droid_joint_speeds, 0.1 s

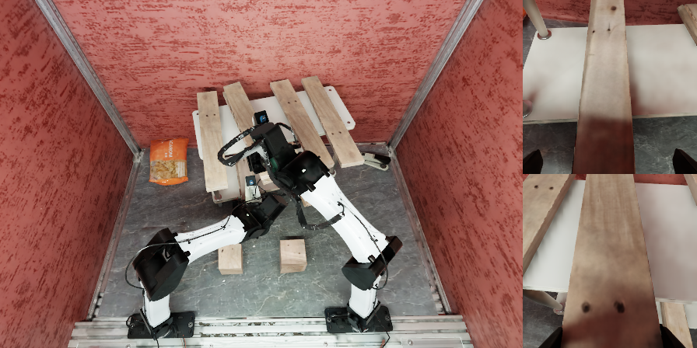R joints 42 107 128 -59 19 15, 396 -21 388, 78 25 -58, 31 -95 1, 65. L joints -53 110 78 -22 -47 -47, 374 16 149, 82 13 -55, 16 -99 1, 92. Camera -99 -18 1005, 56 0 -83, -3 -100 -2

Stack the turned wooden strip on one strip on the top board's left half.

[0.01, -0.01, -0.02, 0.01, 0.01, 0.01, 0.49, -0.01, -0.01, -0.03, 0.05, -0.03, 0.03, 0.00]
